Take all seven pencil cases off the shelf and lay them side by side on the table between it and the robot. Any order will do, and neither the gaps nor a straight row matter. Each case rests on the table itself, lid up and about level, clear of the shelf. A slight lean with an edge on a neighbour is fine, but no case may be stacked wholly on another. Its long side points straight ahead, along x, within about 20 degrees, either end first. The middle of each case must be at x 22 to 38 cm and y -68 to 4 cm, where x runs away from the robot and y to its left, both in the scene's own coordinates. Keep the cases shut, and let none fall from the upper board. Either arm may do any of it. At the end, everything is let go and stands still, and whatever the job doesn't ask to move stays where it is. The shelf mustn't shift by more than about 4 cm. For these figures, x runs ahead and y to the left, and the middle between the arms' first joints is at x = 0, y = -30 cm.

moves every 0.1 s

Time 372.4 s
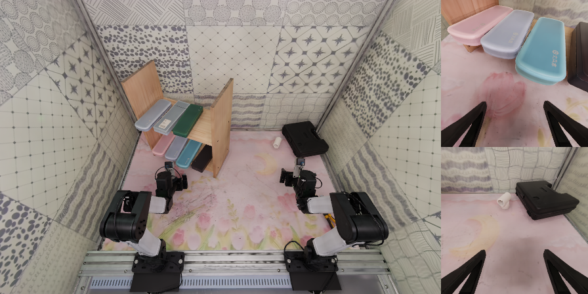C550 R592703382508543590600497493092 L441709376502552585600494501092

R516510472489508501500 L502488495493508501500
R531519445478517502500 L503476491485516502500
R546510422474525503500 L501445494485521501500
R554503414472530504500 L500425496488524501500
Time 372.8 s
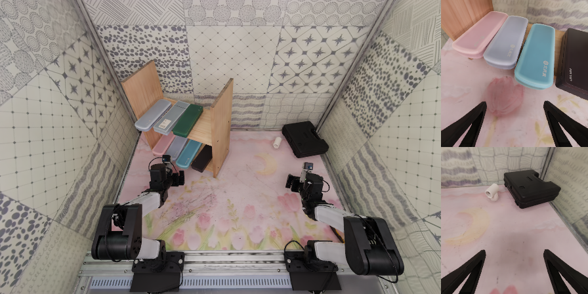C550 R600700368519552583598498479092 L440696377510557582600495492092

R552502411473529507500 L500430494486524501500
R548504409472528510500 L500442492483524501500
R543499416476525512500 L499445494483523501500
R537491423480523513500 L498441497485523500500
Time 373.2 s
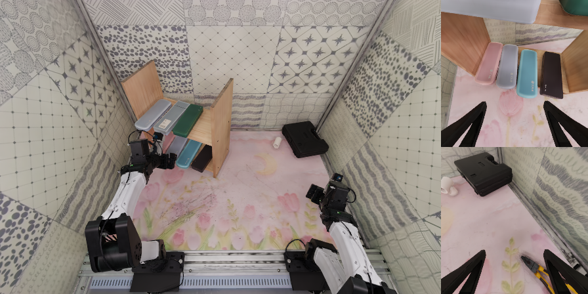C550 R620694344540566563585498448092 L436668383522562575597497474092

R533489434484519513500 L497440500488521500500
R531486444488516512500 L496440501491519500500
R526490458490512510500 L496453502493515500500
R522491471493508507500 L496463503495512500500
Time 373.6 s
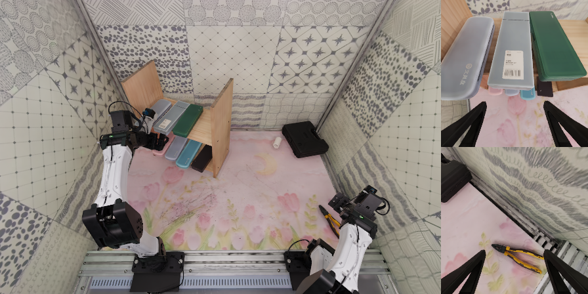C550 R635688325549575545568500426092 L431646389530564571592499461092

R513494485496504504500 L497477502498508499500
R509494491499503501500 L497483503501504500500
R504494497 L500490500
R502493500 L501492500
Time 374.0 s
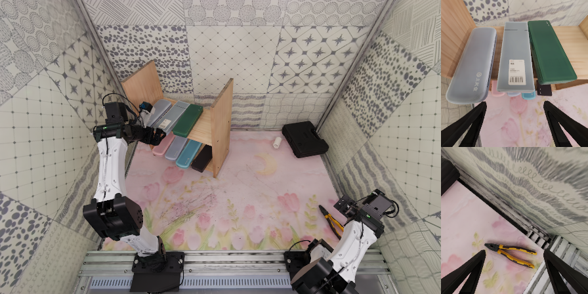C550 R638688322549578540564499423092 L430641390531565570591500459092

R501493502 L501494501
R500493502 L501496501
R500493502 L501495501
R500493502 L501495501
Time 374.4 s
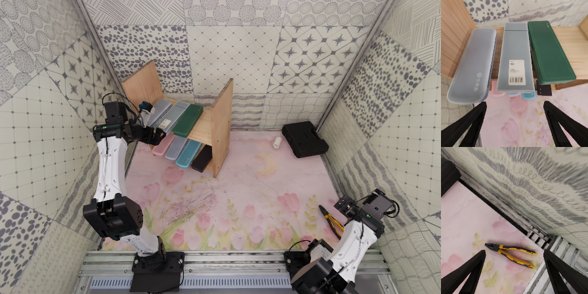C550 R638688322549577540564499424092 L430641390532565569591500459092

R501495502 L501496501
R500497501 L501497500
hold
hold
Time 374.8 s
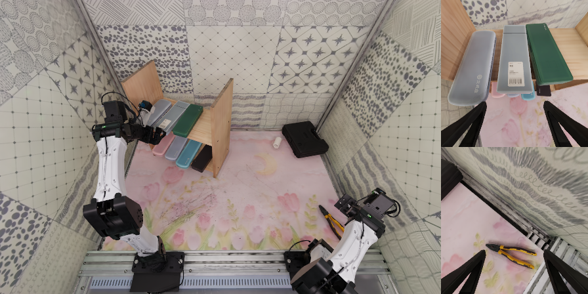C550 R638687322549577541565500424092 L430640390533564570590500457092

hold
hold
hold
L500507506501500500488
L501515511502499500488
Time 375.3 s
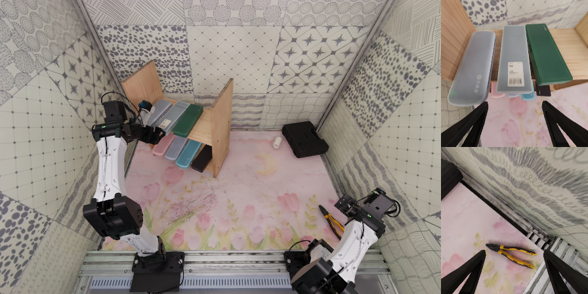C550 R638687322549577541565500424092 L430640391533564570590500457083

L503520515501499500493
L506522517499499499500
L507512520
L509509521
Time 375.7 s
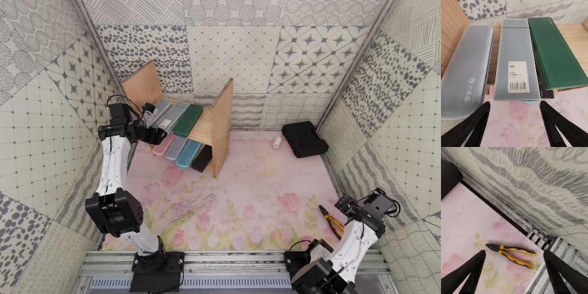C550 R638687322549577541565500424092 L432646395535564568590498456080

L509505522
L508499523501497500500
L506495521502497501500
L505494518502497501500
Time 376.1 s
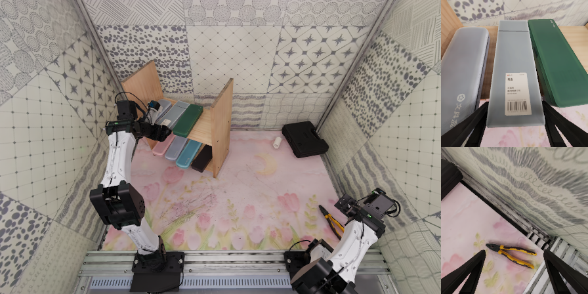C550 R638687322549577541565500424092 L435647400536565568589497455080

L503497511501497501500
L501498508501497501500
L499499505501497501500
L499499504501497501500
L499499504501497501500
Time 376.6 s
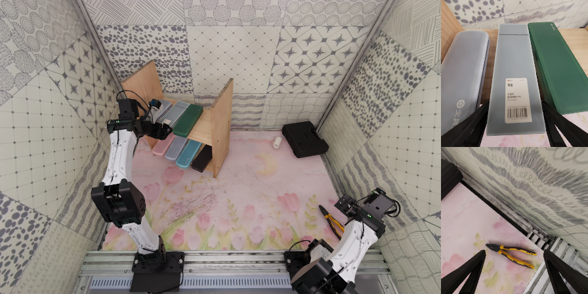C550 R638687322549577541565500424092 L435647402536564568590497456080

L499500504501497501500
L500499504
L500500503
hold
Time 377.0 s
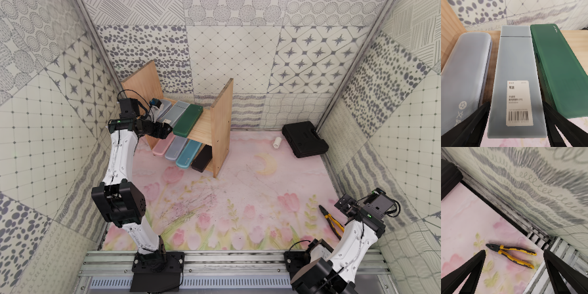C550 R638687322549577541565500424092 L435646403534564569590499457080

hold
hold
L500502499
L500502498
L501502498
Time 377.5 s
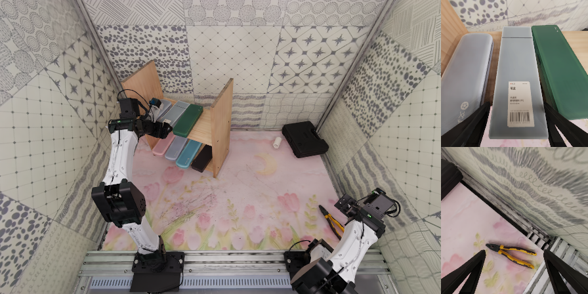C550 R638687322549577541565500424092 L435646403533564570591499458080

L501502499
hold
hold
hold
L500500499500501500474
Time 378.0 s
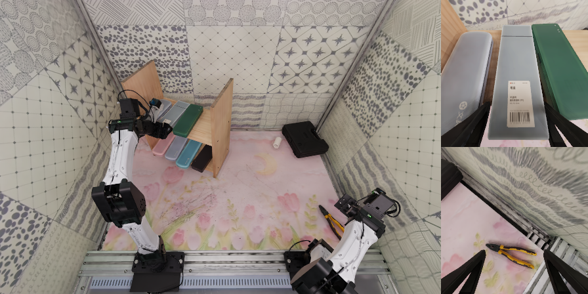C550 R638687322549577541565500424092 L435647403533564569591499458075

L500500499500501500474
L500500499500501500485
L501500499500500500485
L501500499500500500485
L496484485499502500490
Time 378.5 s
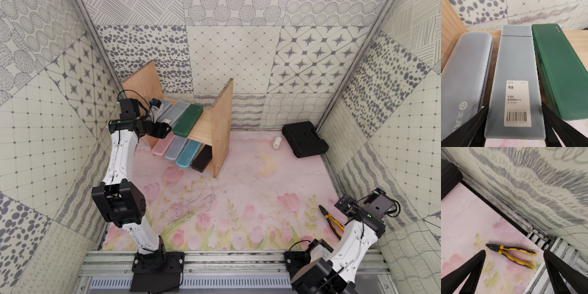C550 R638687322549577541565500424092 L435647403533564569591499458070

L492468472499503500490
L482466455499499499490
L470469444501494499490
L473480428503478499490
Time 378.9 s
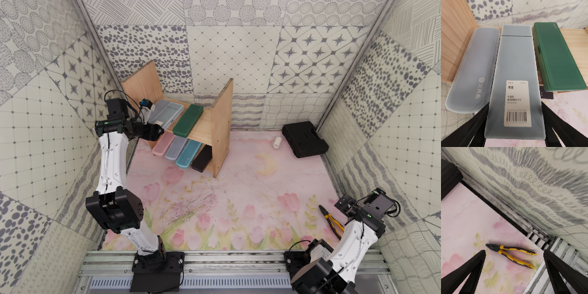C550 R638687322549577541565500424092 L427642391529566569593497463070

L482487419505464498490
L497496415507452498490
L500496419511443499490
L506504427512445500490
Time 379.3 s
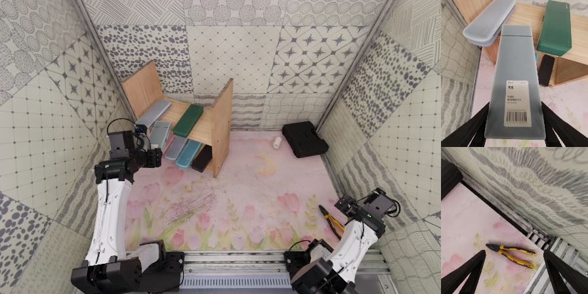C550 R638687322549577541565500424092 L433646360503566575600498498070

L507511433512447499490
L518520450509459499490
L527528461505468500490
L539532468504478499490
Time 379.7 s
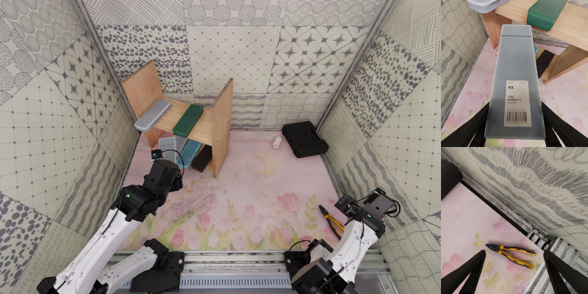C550 R638687322549577541565500424092 L451654342489564576598496517070

L550534472505485498490
L557535474505491496490
L562533476506494494490
L567529482506498494490
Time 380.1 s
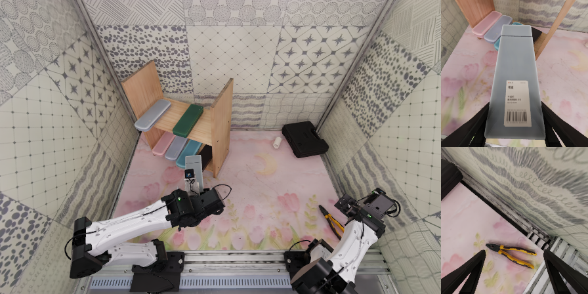C550 R638687322549577541565500424092 L476670331492568573599497513070

L574526487506503496490
L580527496506505495490
L587525503507507493490
L588524515508508492490
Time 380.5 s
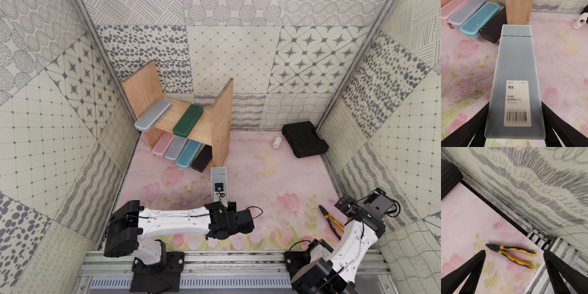C550 R638687322549577541565500424092 L501685327499569573600498504070

L588526524508510493490
L580530530507510495490
L575533534507510496490
L551537532505507499490
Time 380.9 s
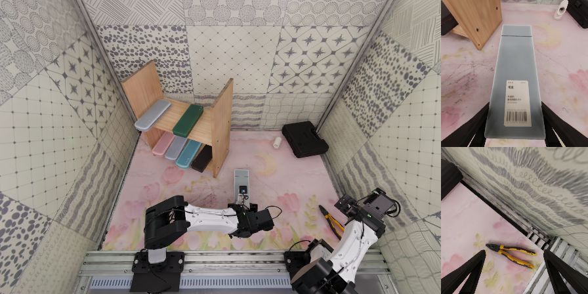C550 R638687322549577541565500424092 L524700334508567574600495494070

L533540529504504501490
L513534522504501501490
L501530518504499501490
L496523512503499502490
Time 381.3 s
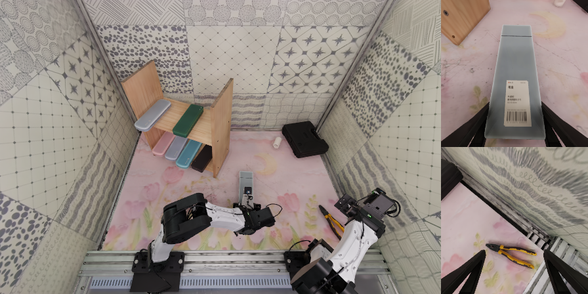C550 R638687322549577541565500424092 L529713339509567574600496492070

L494520509503498503490
L497511507503499502490
L498504507503499502490
L496501506502499503490
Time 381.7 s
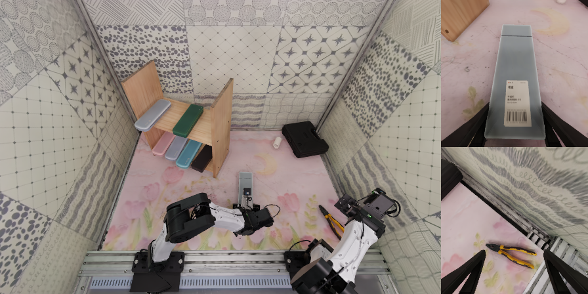C550 R638687322549577541565500424092 L529716340509566574600495492070

L496501505502499503490
L495501505502498503490
L495501505502498503490
L495501505502498503490
L495501505502498503490
L495501505502498503490
L496501505502499503490
L497500504501499503490
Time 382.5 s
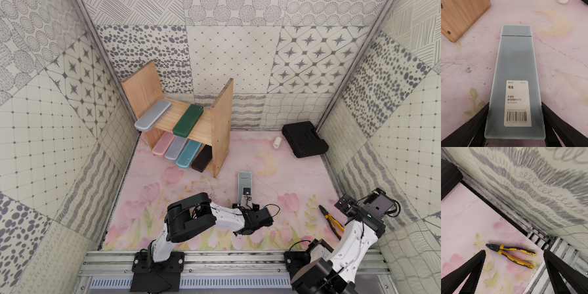C550 R638687322549577541565500424092 L528716341508566575600497493070

L499499502
hold
hold
hold
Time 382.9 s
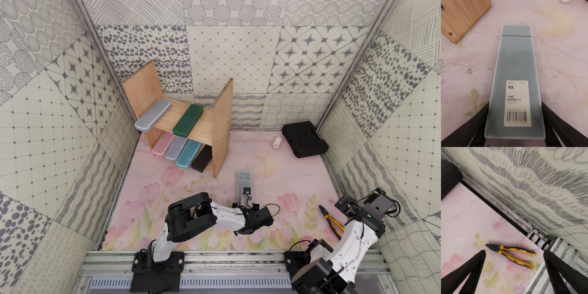C550 R638687322549577541565500424092 L528716341506566575600498493070

hold
hold
L500499500501500499517
L500499500501500499517
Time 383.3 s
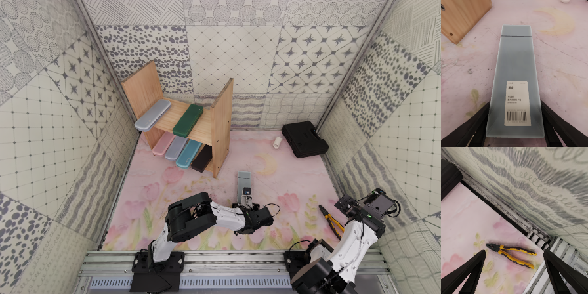C550 R638687322549577541565500424092 L528716341506566575600499493079

L500499500501500499513
hold
hold
hold
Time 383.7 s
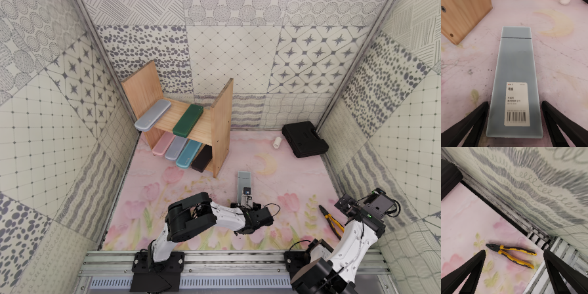C550 R638687322549577541565500424092 L528716341506565576600498493086

L495477496499501502500
L490453493498502505500
L476434497496506506500
L467421505495509504500
